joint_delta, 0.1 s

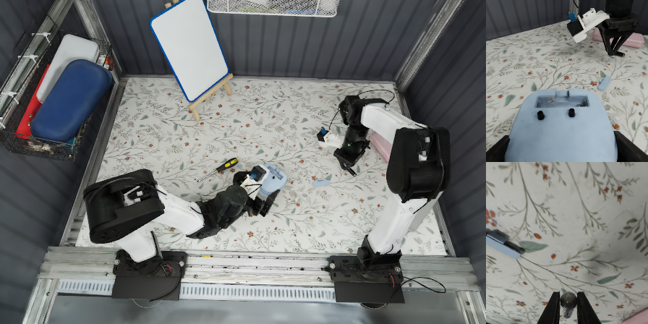R joints 5 109 77 -64 5 -43, 317 -287 56, -11 -10 -99, 75 -66 -2, 13. L joints -65 90 22 49 -23 -6, 219 -15 103, 72 -62 -32, -66 -75 -1, 88. Camera -169 45 885, 51 0 -86, 3 -100 1

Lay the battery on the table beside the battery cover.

R489516469542512480494 L500500500500500500459
